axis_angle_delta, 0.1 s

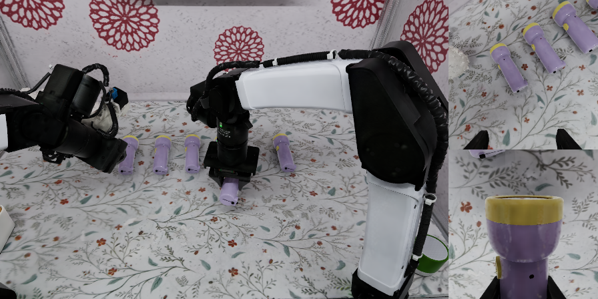R 263 -82 94, 10 -2 -100, -24 -97 0, 36. L 310 177 155, 65 -12 -75, -45 -86 -25, 63. Camera -190 -38 574, 76 -5 -65, -5 -100 1

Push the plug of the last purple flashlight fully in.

right position: 2.1 0.2 1.6; rotation: 0.07 0.26 -0.96 20.7; gripper: 0.0
left position: -3.6 -3.2 -0.3; rotation: -0.29 -0.72 -0.63 14.4; gripper: 2.3
